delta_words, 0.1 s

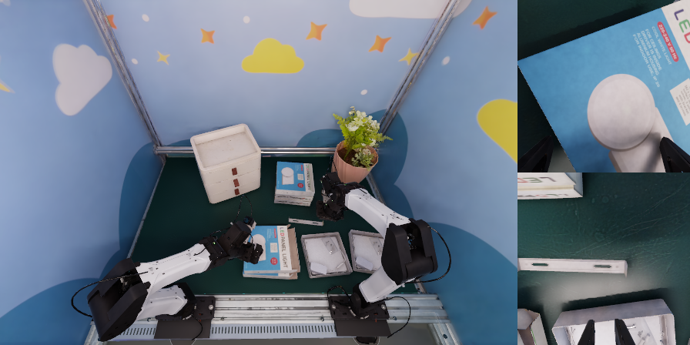R 282 800 441, -5 99 16, 99 7 -11, 17. L -22 823 320, 45 81 38, 85 -27 -45, 92. Camera 897, 1 76 65, 100 -1 0

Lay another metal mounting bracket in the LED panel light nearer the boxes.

R right 14 down 12 away 9 tipaway 4 cw 1 tipright 3 open 1 L left 18 down 20 near 12 tipnear 3 tipleft 5 open 1
